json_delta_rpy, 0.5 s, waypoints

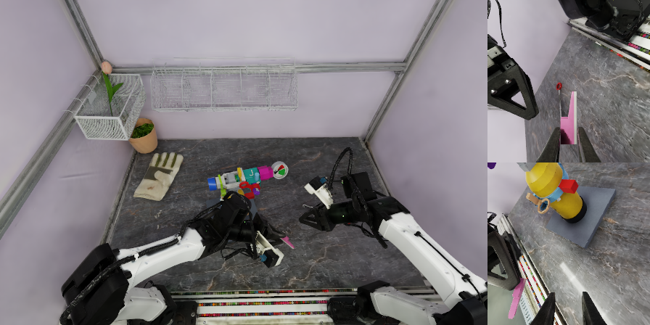R 224 -130 195, 19 75 -64, 63 -59 -51, 28. L 166 -46 190, 1 -90 -44, -52 37 -77, 15. Camera -110 67 878, 63 -2 -77, -2 -100 0

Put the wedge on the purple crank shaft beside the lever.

{"right": {"position": {"x": -80.4, "y": 31.3, "z": -16.3}, "rotation": {"roll": -7.2, "pitch": 35.3, "yaw": 5.1}, "grip": 0.30}, "left": {"position": {"x": -23.0, "y": 7.7, "z": -45.1}, "rotation": {"roll": 8.1, "pitch": 5.0, "yaw": 2.8}, "grip": 0.00}}
